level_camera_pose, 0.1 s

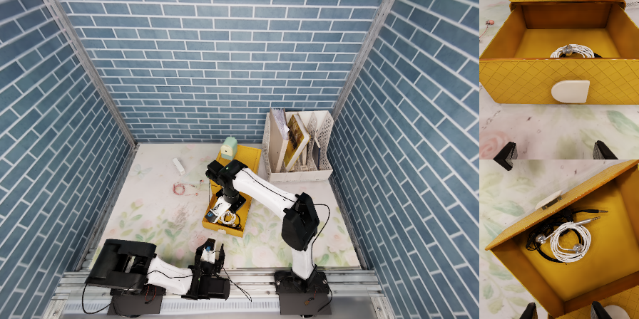R -22 737 360, -3 100 0, -73 -2 68, 41. L -87 846 244, 19 39 90, 98 3 -22, 58. Camera 891, 1 77 64, 100 -2 0
R494684340497600500427498568041 L478712311519539590598503478058

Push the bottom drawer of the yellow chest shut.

R497674339486599499447494585030 L483710316523538590597499476058
